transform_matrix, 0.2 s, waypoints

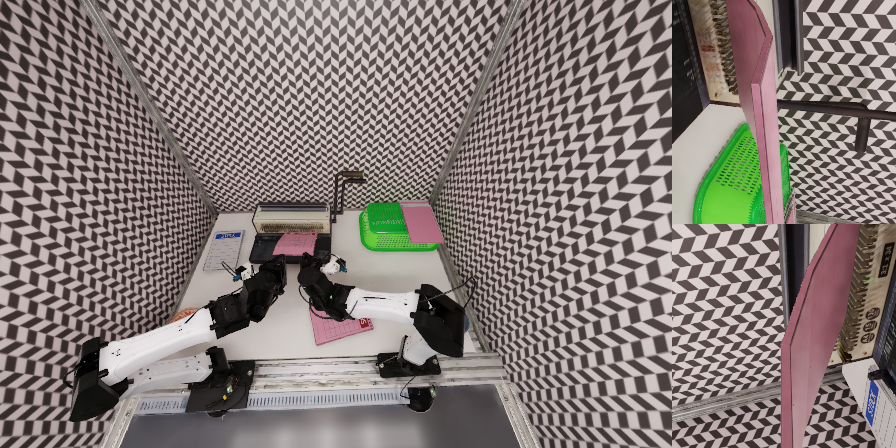R 297 23 231, 93 29 -22, -24 4 -97, 2. L 264 95 259, 93 -21 -29, 28 -6 96, 30. Camera -126 -61 883, 65 -3 -76, -5 -100 0
right matrix: 0.277 -0.241 0.930 0.297 -0.955 0.038 0.294 0.023 -0.107 -0.970 -0.220 0.231; gripper: 0.002
left matrix: 0.216 0.285 0.934 0.264 0.976 -0.061 -0.207 0.095 -0.002 0.957 -0.291 0.259; gripper: 0.030

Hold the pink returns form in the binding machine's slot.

right matrix: 0.276 -0.250 0.928 0.294 -0.958 0.005 0.287 0.026 -0.077 -0.968 -0.238 0.223; gripper: 0.000
left matrix: 0.196 0.259 0.946 0.266 0.980 -0.026 -0.196 0.097 -0.027 0.965 -0.259 0.273
